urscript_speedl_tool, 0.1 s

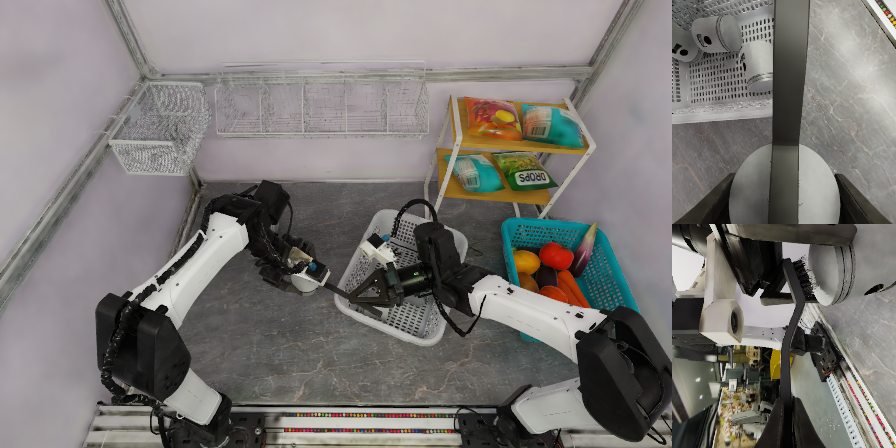R 29 622 319, -96 18 -22, 13 97 20, 8. L -78 657 388, 50 87 -3, -49 25 -83, 65. Camera 852, -1 78 63, 100 2 0

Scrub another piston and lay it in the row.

speedl(in_tool([0.065, -0.019, 0.051, 0.02, -0.07, -0.06]), a=5) # right
rq_move(255) # right
speedl(in_tool([-0.005, 0.000, -0.004, 0.00, 0.00, 0.00]), a=5) # left
rq_move(117) # left
